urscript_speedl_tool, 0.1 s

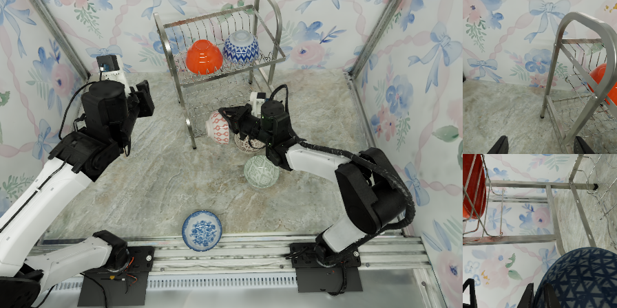R -21 626 487, -79 17 59, 18 98 -5, 10. L -235 487 458, -3 27 96, 99 -12 7, 53. Camera 836, 1 88 48, 100 -1 0

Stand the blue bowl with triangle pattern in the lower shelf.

speedl(in_tool([0.000, 0.000, 0.000, -0.01, -0.05, 0.00]), a=5) # right
rq_move(255) # right
speedl(in_tool([0.000, 0.000, 0.000, 0.00, 0.00, 0.00]), a=5) # left
rq_move(107) # left
